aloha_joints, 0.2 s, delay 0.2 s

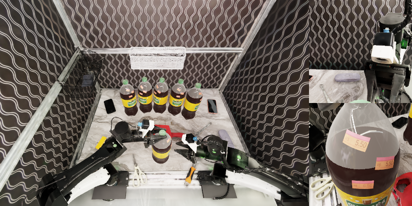R joints 63 31 33 -23 -8 1, 101 -61 247, 30 89 -35, 94 -34 -8, 35. L joints -44 49 33 23 43 -4, 135 13 332, 4 -100 6, -100 -4 2, 31. Camera -124 57 884, 62 -1 -78, -1 -100 0
[-0.772, 0.863, 0.569, 0.393, 0.754, -0.077, 0.33, 1.103, 0.543, 0.576, -0.393, -0.145, 0.019, 0.38]

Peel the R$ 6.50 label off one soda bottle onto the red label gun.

[-0.772, 0.863, 0.569, 0.393, 0.754, -0.077, 0.28, 1.125, 0.640, 0.569, -0.244, -0.111, 0.046, 0.37]
